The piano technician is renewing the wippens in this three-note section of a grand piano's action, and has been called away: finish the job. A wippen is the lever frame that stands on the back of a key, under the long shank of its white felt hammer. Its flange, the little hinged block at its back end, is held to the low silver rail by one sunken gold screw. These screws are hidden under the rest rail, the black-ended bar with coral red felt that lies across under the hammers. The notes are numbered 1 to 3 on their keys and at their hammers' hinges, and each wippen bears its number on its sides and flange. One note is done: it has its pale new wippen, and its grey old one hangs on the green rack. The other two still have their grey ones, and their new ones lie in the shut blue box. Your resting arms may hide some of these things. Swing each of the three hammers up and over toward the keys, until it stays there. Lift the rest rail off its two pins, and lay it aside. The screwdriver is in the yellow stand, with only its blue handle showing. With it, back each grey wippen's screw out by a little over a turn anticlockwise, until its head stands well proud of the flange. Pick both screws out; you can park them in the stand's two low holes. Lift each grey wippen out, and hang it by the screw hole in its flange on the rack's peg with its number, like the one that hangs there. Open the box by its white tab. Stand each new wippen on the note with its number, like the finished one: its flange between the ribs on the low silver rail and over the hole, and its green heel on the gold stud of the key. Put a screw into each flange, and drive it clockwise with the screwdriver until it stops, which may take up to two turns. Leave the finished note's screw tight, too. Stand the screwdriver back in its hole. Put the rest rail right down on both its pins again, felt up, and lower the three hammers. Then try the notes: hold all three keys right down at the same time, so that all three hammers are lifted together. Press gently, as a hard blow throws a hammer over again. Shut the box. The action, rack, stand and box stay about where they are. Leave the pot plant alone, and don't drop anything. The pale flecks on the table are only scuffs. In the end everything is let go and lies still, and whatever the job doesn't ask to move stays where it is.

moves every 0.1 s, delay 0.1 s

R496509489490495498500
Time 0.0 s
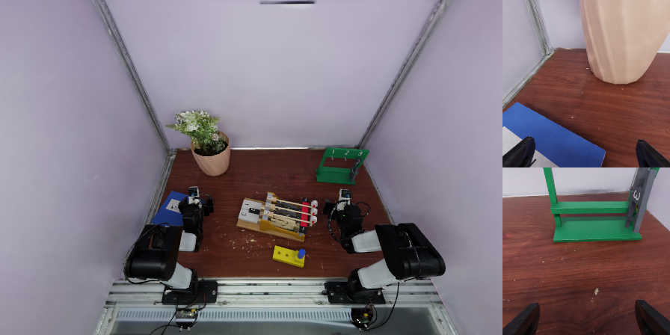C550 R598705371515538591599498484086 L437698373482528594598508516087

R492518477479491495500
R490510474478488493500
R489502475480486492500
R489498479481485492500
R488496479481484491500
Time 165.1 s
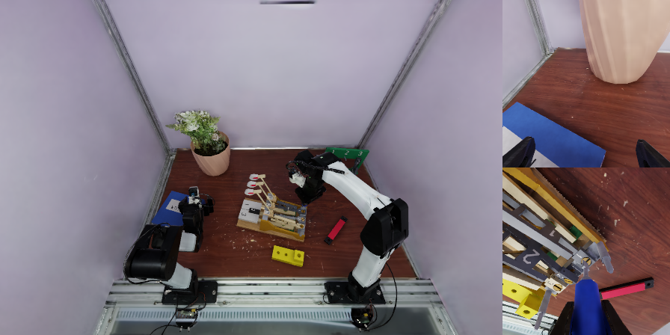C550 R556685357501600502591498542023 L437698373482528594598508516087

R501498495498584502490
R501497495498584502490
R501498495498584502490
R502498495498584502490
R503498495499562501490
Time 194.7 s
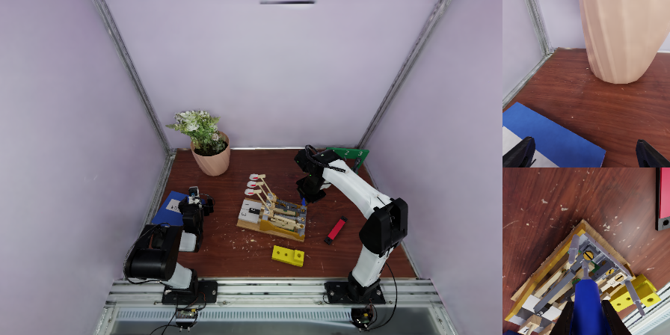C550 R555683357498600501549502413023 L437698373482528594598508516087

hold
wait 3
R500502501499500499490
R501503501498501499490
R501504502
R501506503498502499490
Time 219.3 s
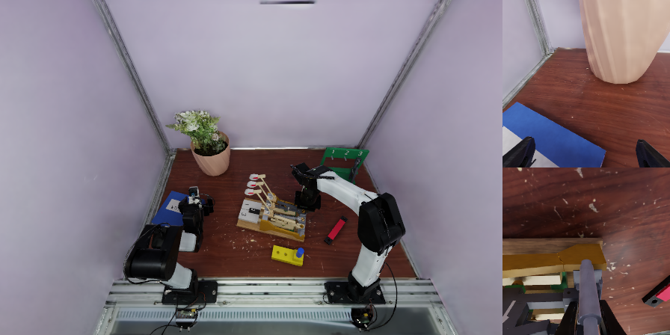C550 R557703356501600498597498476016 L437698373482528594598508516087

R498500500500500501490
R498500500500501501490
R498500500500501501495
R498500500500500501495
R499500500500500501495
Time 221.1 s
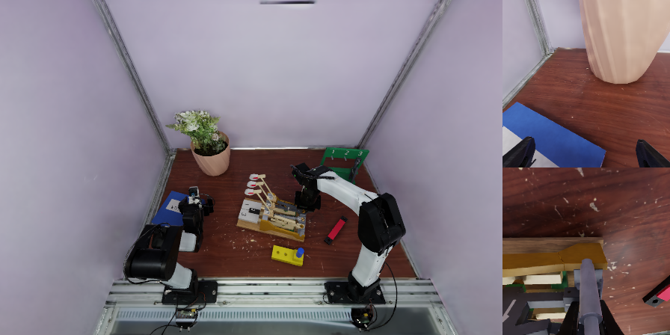C550 R557703356501600499597499476014 L437698373482528594598508516087

R501486500504500502490
R501484499504500502490
R501481499505500502490
R502479499506500503490
R502476499508479502490
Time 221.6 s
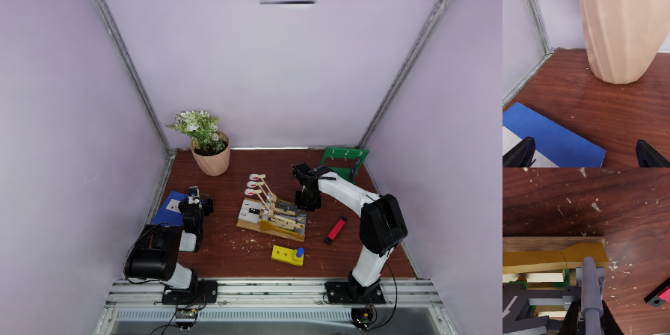C550 R556702356499600500597501476014 L437698373482528594598508516087

R503474499509457500490
R504478501508460498490
R505484501507472497490
R506488501505485497490
R506488501505492498490
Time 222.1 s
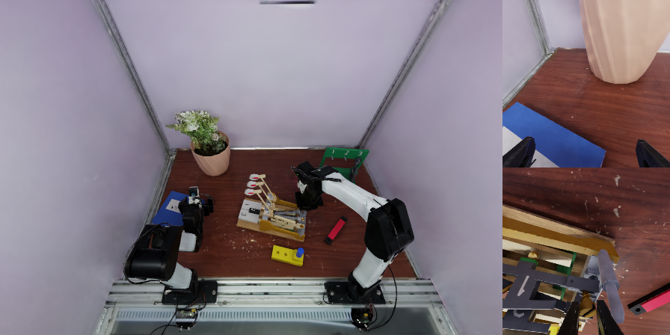C550 R555698355495600504600505508014 L437698373482528594598508516087

R507488501504495498490
R507488501504497498490
R506490501504498498490
R505493501503500498490
R504497502
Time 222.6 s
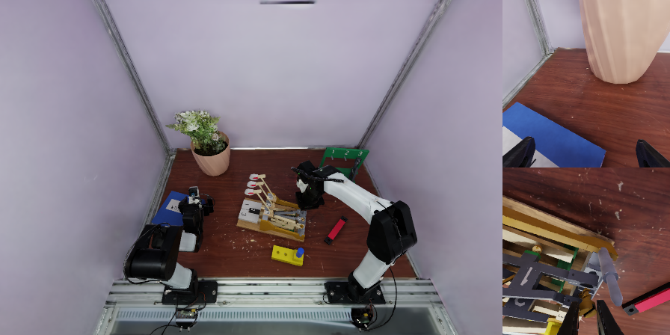C550 R556696355495600506599504514014 L437698373482528594598508516087

R503500501
R502501501
hold
hold
hold
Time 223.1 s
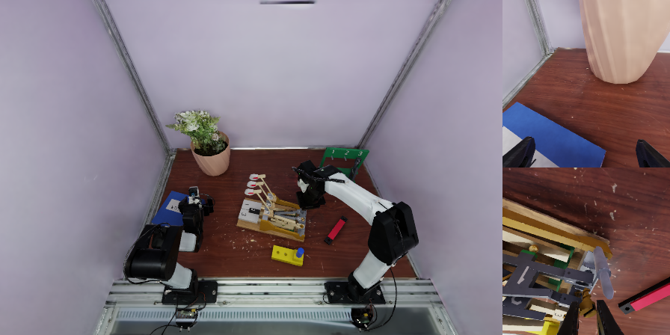C550 R557695355496600507599502514014 L437698373482528594598508516087

hold
R499482476496493498490
R499463451492485495490
R488450438495474495490
R478445438499467498490
R466468443502462499490
R458492449503459499490
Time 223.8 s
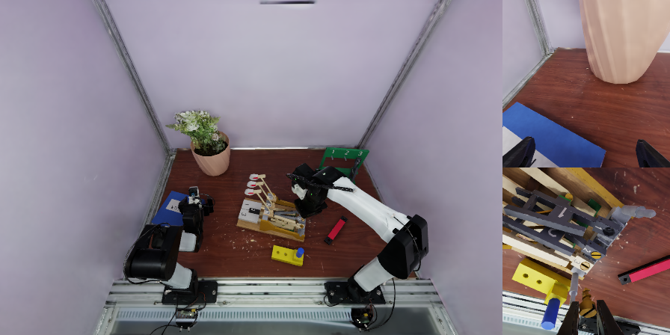C550 R550682339497600505592500539014 L437698373482528594598508516087

R452522458502461498490
R450542465502463499490
R454552477502471499490
R456556485502476500490
R464555490501482499490
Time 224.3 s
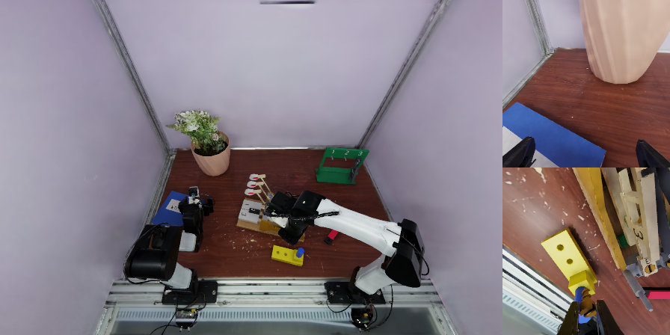C550 R534690321499600504563498577014 L437698373482528594598508516087

R472553490500485499490
R483536493500490499490
R492522494499494499490
R496511497500497499490
R497509498
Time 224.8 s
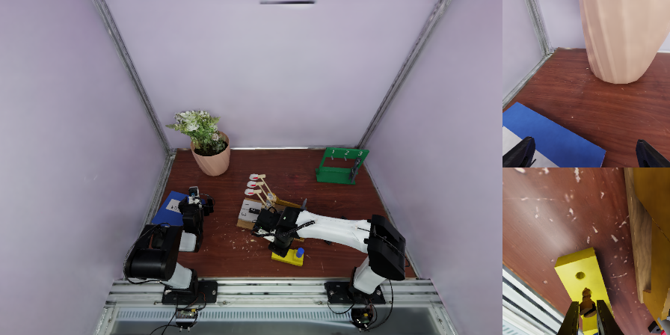C550 R527705317501600504551497586014 L437698373482528594598508516087

R499509497
R500510496
R501510496
R500509497
R500508497
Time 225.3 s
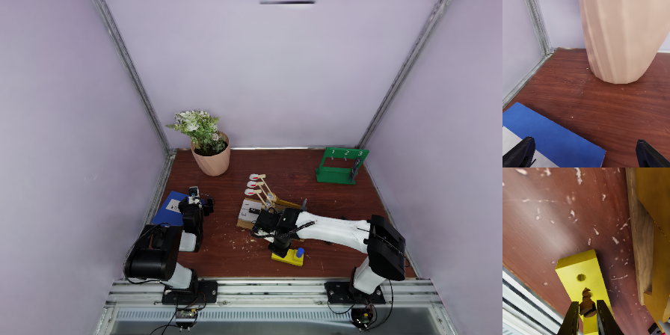C550 R527705317500600504551496586014 L437698373482528594598508516087

R500508497
R500507498
R500505499
R500502499
hold
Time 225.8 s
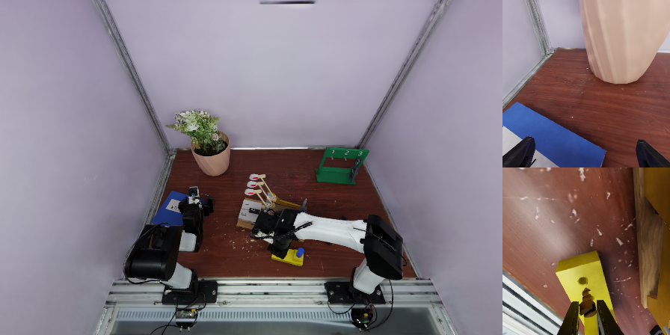C550 R527707316502600503550496586014 L437698373482528594598508516087

hold
R499501499
R498502499499499499490
R497504499
R496504499
R496503500499499499490
R496502501
R496502502499500499490
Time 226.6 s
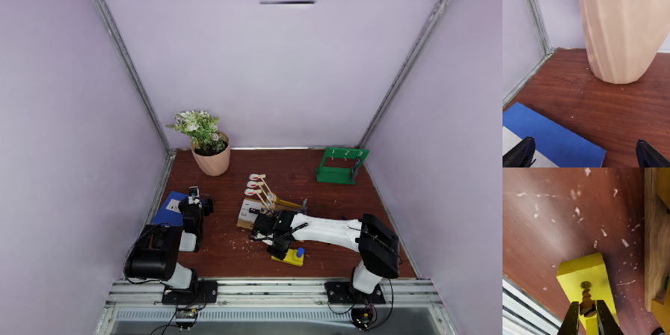C550 R527709315504600502549496587014 L437698373482528594598508516087

R495502502
R495501502
R496500502499500500490
R496499502
R496498502
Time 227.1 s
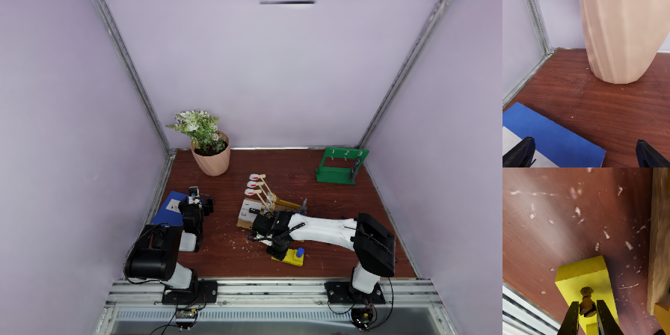C550 R527711315506600501549496587014 L437698373482528594598508516087

R496498502
R496498502
R496499502
R496498502
R497498502
R498497501
R499498501
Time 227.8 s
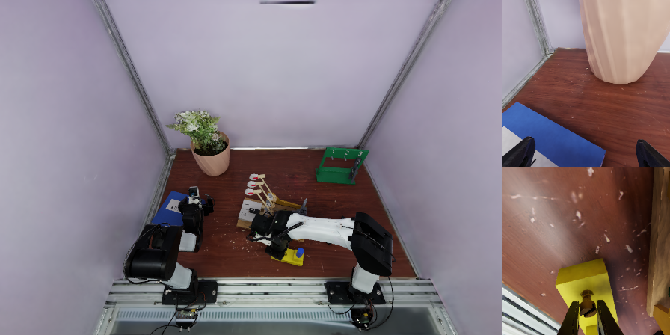C550 R526711316506600501548496587014 L437698373482528594598508516087

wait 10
R499502500500500499490
R499506500499500498490
R499506500
R499506501
R499505500
R499505500
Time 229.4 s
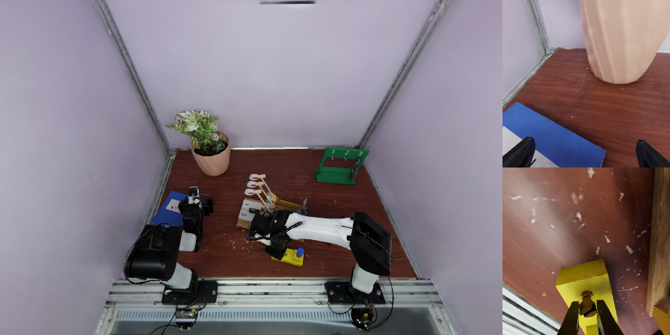C550 R526711316507600501548496587014 L437698373482528594598508516087

R499505500500500499514
R499505501500500499510
R499504501500500499508
R501503500
R502501500
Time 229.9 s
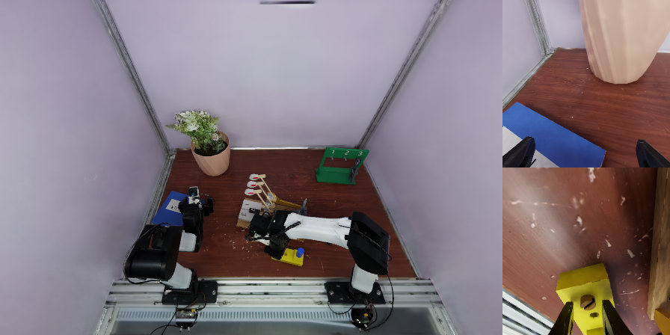C550 R525712316507600500548496587024 L437698373482528594598508516087

R502501500
R505484498499501499500
R508468497
R511455513500494508500
R514449529502487518500
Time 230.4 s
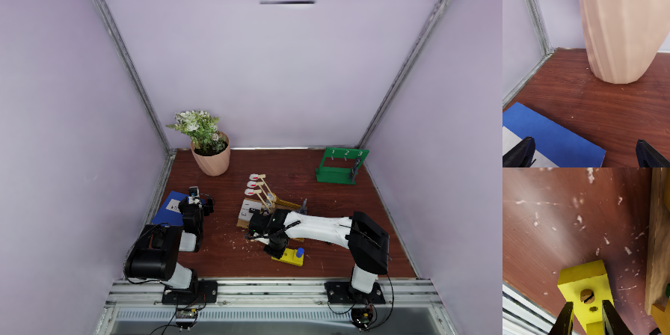C550 R525709316507600500548497588024 L437698373482528594598508516087

R524449549509477526500
R529454560516470529500
R534468562526462525494
R534477564534458521494
R529489556536460514500
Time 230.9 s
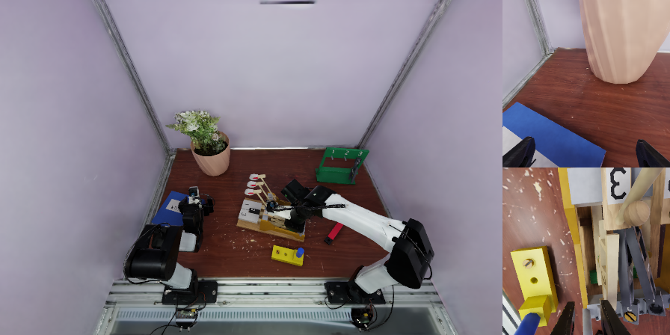C550 R538692338477596513531494595020 L437698373482528594598508516087

R524495549536464508500
R509503530527473504500
R498508514518481502500
R491507504510488501500
R492505501504492501500
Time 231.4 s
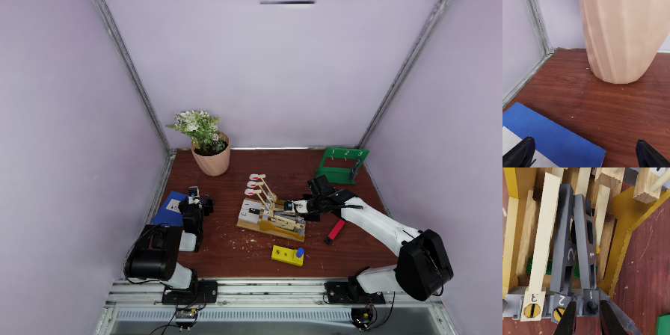C550 R549696352465589530503469595019 L437698373482528594598508516087

R492503500502495501500
R492506500500496501500
R492504500500497501500
R493501500500497502500
R494498500501498502500
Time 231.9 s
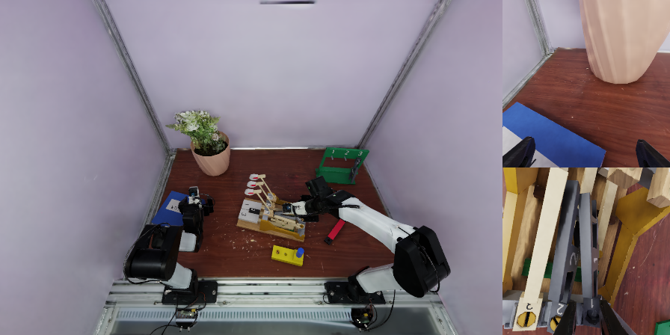C550 R548698352465589529498469595019 L437698373482528594598508516087

R494497500501498503500
R494496500502498503500
R494496500502498503500
R495497500501498502500
R496498499
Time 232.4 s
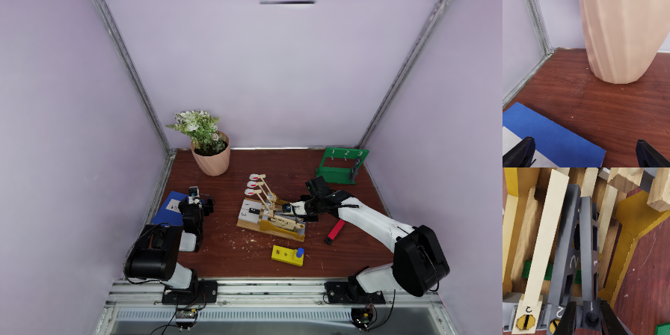C550 R547698353464589529498468595019 L437698373482528594598508516087

R498498499
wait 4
R499501502
R498503503499500499500
R496505504
R495507505498500499500
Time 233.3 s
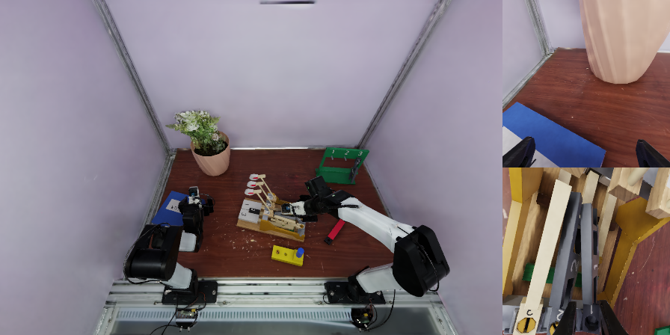C550 R546698352462588528497468595019 L437698373482528594598508516087

R495508506498500498500
R496507506
R496506506498500499500
R497506506
R498505505
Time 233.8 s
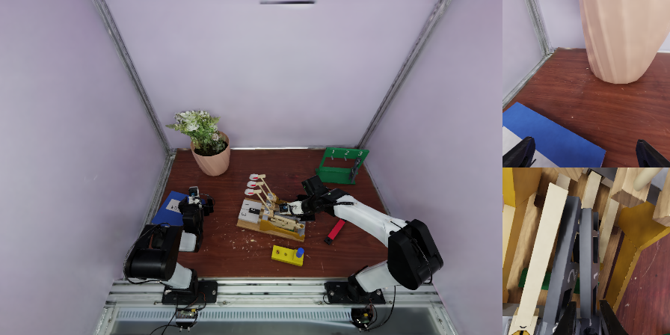C550 R544700354463589526495470595019 L437698373482528594598508516087

R499504504
R499502503499500499491
R499502503499500499491
R500502502499501499489
R500503501498501499491
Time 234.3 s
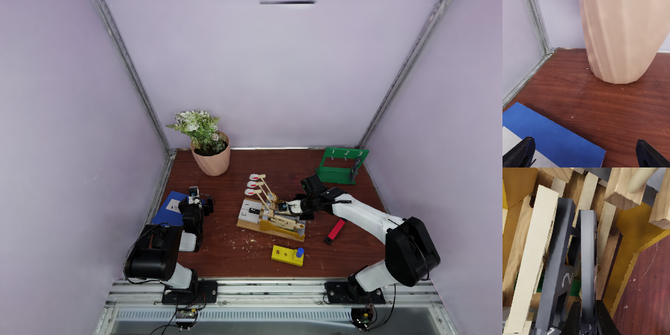C550 R544700355463589526495470595011 L437698373482528594598508516087

R501503500499501499491
R501503500499500499495
R501503500499500499495
R501503500499500499495
R501503500
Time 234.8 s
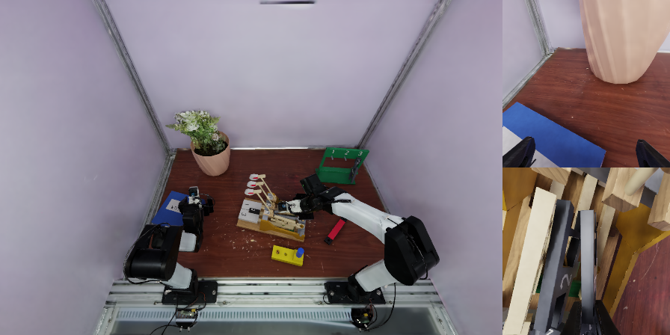C550 R543700355463589525495471596010 L437698373482528594598508516087

R502503499
R502503499
R502503499
R502503499
R502503499
R502503499
R501503499
R502503499
R502503499
R501503499
R501503499
R504499498498501499491
R505496496497501499491
R506491496494502501491
R505487494491503503491
R506481496488507508491
R505477498485511512491
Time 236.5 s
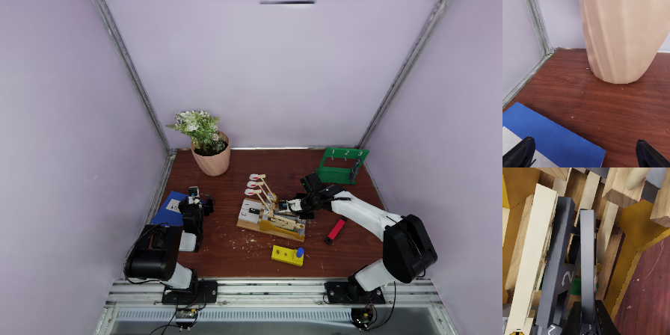C550 R545700354464591521496476597010 L437698373482528594598508516087

R504476501485514515491
R506479503484515514491
R508483505485516514491
R506482509486516514491
R502482506491511511491
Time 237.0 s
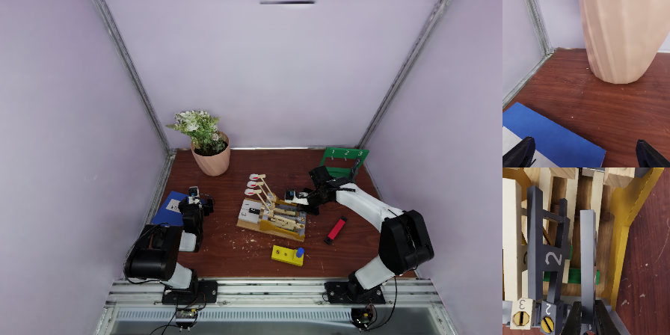C550 R550698357457589513516494599010 L437698373482528594598508516087

R497481503495506509491
R493482499498503507491
R492482499500501507491
R492482501501501506491
R493482501501501506491
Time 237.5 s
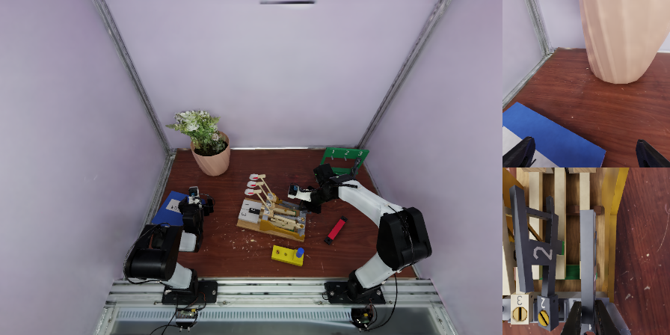C550 R552698358454588510524501597010 L437698373482528594598508516087

R494483501501501505491
R496486501502500504491
R498490500
R499493499
R500496500
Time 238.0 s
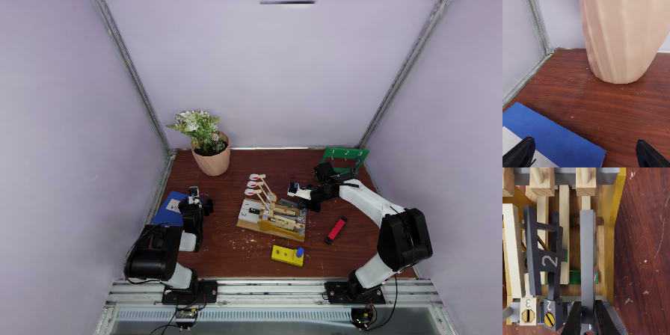C550 R550695358450586510524502597010 L437698373482528594598508516087

hold
hold
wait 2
R511481487492499499491
R522461474484497498491
R529445478484495500491
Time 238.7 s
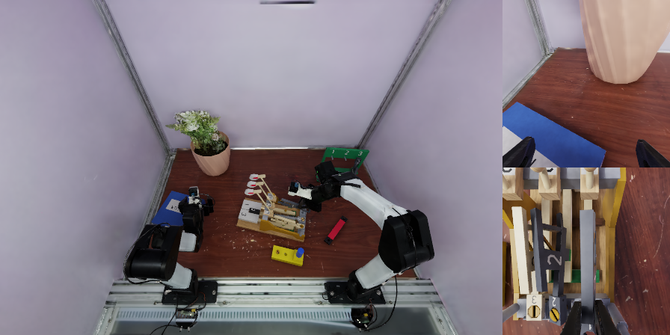C550 R551691357450586509524504597010 L437698373482528594598508516087

R531443481486493501491
R535461491487490504491
R539477501488488506491
R544511516491488507491
R545535526496487509491
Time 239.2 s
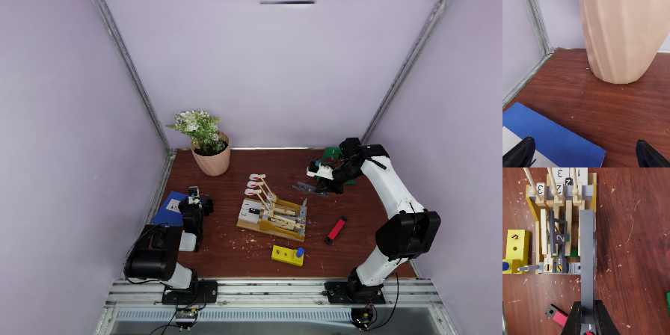C550 R566668363446584505521508597010 L437698373482528594598508516087

R537558525498487509491
R531568527500488509491
R523570523501490508491
R519572519501492507491
R514570514500493507491
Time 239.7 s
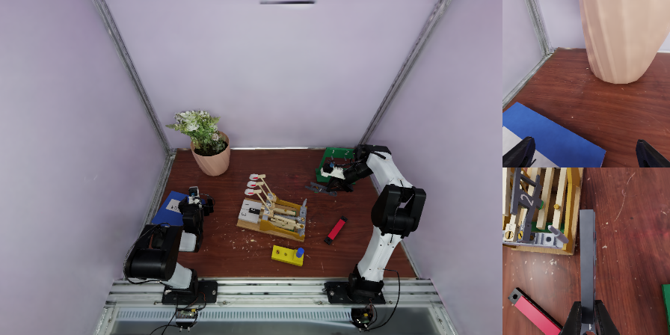C550 R582688374439579498513512599010 L437698373482528594598508516087

R513568512499494506491
R508557505498496505491
R504546498497497504491
R498533492496497503491
R496525490495498503491
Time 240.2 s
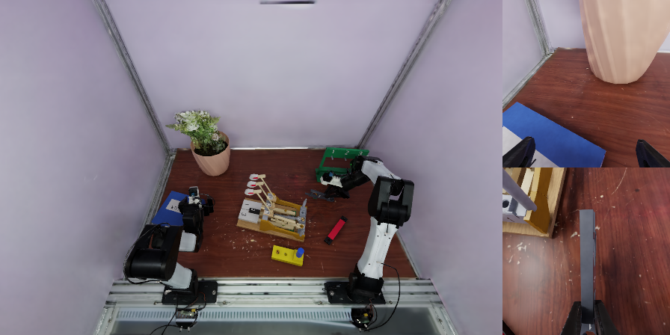C550 R587707379436577496508511599010 L437698373482528594598508516087

R496520489494498503491
R496518488494498503491
R496517489494498503491
R496516489494499503491
R496515488493499503491
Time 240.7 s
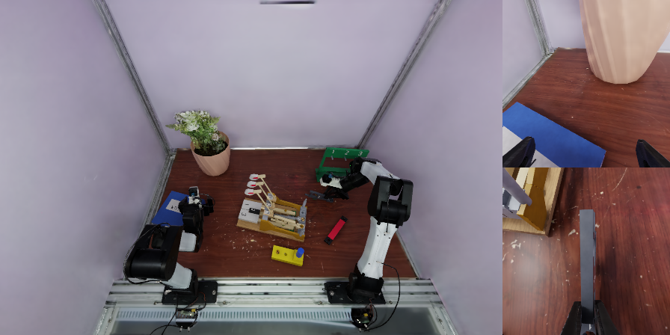C550 R587709379436577497507510599010 L437698373482528594598508516087

R496515488493499503491
R497513490494499503491
R498508492495499502491
R498502495497499501491
R499502495
